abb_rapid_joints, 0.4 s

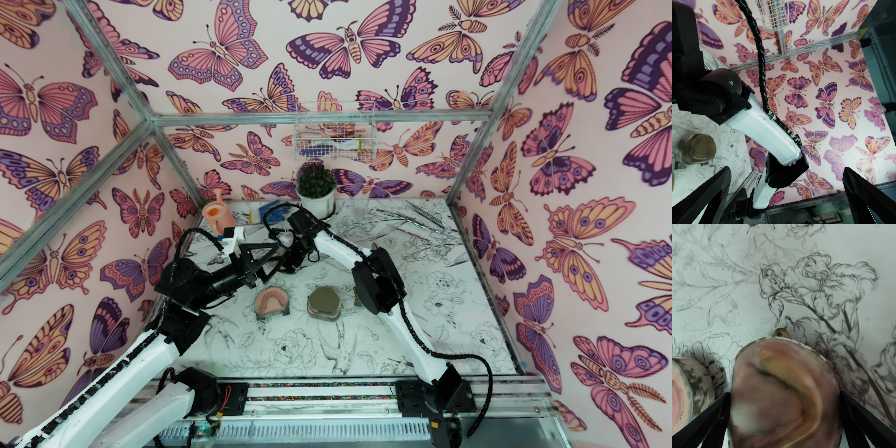R joints 41 146 126 -41 -27 -20, 405 139 42, 3 63 -78, 92 -31 -22, 89. L joints -21 52 34 22 39 -77, 253 93 323, 49 -87 6, -24 -7 97, 95. Camera -49 -48 798, 64 0 -77, -1 -100 -1
T_ROB_R: MoveAbsJ [40.9,145.8,125.6,-41.0,-26.6,-19.8], vmax, fine, tool0;
T_ROB_R: g_MoveTo 88.8;
T_ROB_L: MoveAbsJ [-21.0,51.8,33.7,21.7,38.9,-77.1], vmax, fine, tool0;
T_ROB_L: g_MoveTo 95.3;

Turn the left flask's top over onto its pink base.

T_ROB_R: MoveAbsJ [39.9,140.7,122.1,-36.2,-31.4,-15.2], vmax, fine, tool0;
T_ROB_R: g_MoveTo 60.4;
